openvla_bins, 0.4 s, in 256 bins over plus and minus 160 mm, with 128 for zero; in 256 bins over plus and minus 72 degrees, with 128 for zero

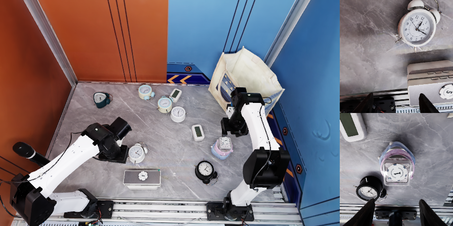R 273 97 894, -2 58 81, 100 2 2, 58. L -220 195 842, 1 50 86, 99 10 -7, 59. Camera 964, 3 -57 -82

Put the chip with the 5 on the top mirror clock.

128 128 128 128 128 128 160 92 109 135 131 123 119 160
